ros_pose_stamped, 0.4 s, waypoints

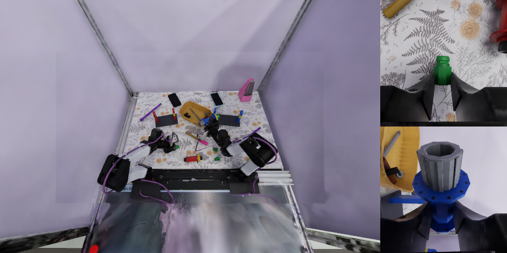R 350 -107 159, 87 50 -5, 4 3 100, 34. L 197 141 38, 22 -75 -63, -96 -30 1, 27. Camera -174 11 958, 51 2 -86, 1 -100 -2
right_pose: {position: {x: 0.3503, y: -0.1073, z: 0.1594}, orientation: {x: 0.362, y: 0.629, z: 0.594, w: 0.348}}
right_gripper: {position: 0.0337}
left_pose: {position: {x: 0.1973, y: 0.1410, z: 0.0375}, orientation: {x: 0.728, y: -0.533, z: 0.344, w: 0.261}}
left_gripper: {position: 0.0269}

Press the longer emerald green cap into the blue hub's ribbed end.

right_pose: {position: {x: 0.3503, y: -0.1073, z: 0.1593}, orientation: {x: 0.362, y: 0.629, z: 0.594, w: 0.348}}
right_gripper: {position: 0.0000}
left_pose: {position: {x: 0.2763, y: 0.0318, z: 0.1578}, orientation: {x: 0.778, y: -0.448, z: 0.337, w: 0.283}}
left_gripper: {position: 0.0000}
